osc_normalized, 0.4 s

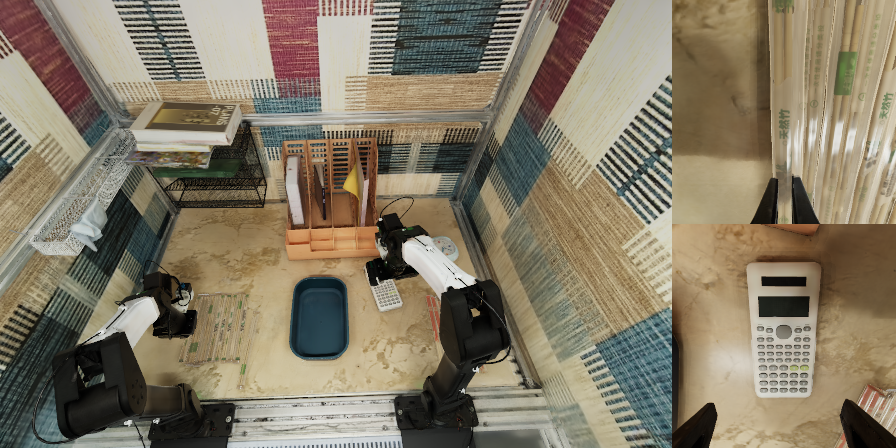R 336 -221 106, 15 4 -99, 21 -98 -1, 91. L 223 373 34, 11 2 -99, 2 -100 -2, 9. Camera -112 -59 915, 63 -1 -77, -3 -100 -1

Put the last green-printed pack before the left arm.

[0.002, 0.000, 0.000, 0.000, 0.000, 0.000, -1.00, 0.000, 0.044, -0.078, 0.003, 0.000, -0.001, 1.00]
